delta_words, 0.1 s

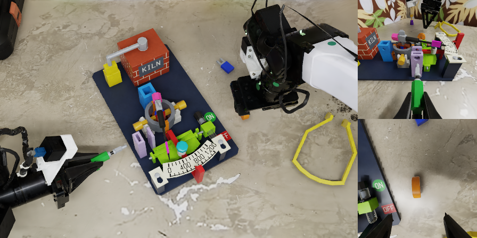R 168 632 363, -7 98 19, 97 2 24, 70. L -146 634 237, 84 26 47, 49 -1 -87, 15. Camera 709, 2 89 46, 100 -2 0

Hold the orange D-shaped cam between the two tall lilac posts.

R left 3 up 8 away 6 tipaway 3 ccw 2 open 1 L right 0 tipaway 0 close 15
